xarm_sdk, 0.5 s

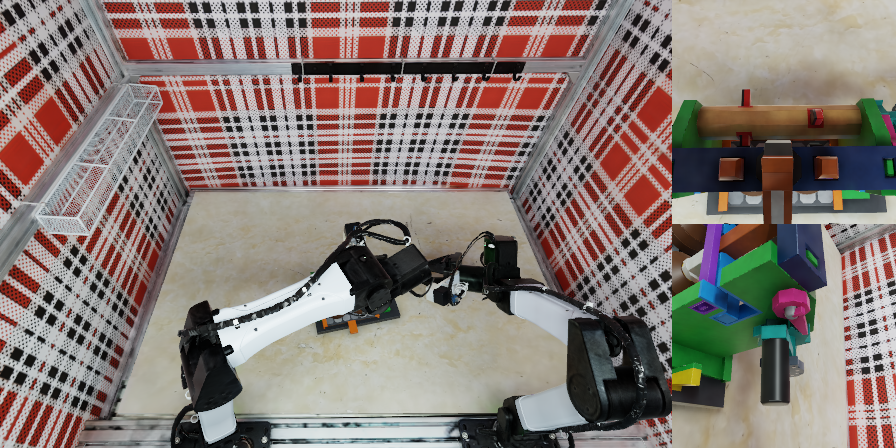R 329 -150 149, 37 86 -37, 57 11 82, 31. L 267 22 239, 65 11 -75, 19 -98 2, 36. Camera -121 64 886, 64 -1 -77, -1 -100 0
right.set_servo_cartesian([329.1, -150.2, 149.4, 114.3, -26.6, 145.4])
right.set_gripper_position(290)
left.set_servo_cartesian([266.6, 21.8, 239.4, 178.6, -41.2, 11.9])
left.set_gripper_position(343)

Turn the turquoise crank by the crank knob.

right.set_servo_cartesian([326.4, -148.7, 150.3, 113.8, -27.1, 146.5])
right.set_gripper_position(300)
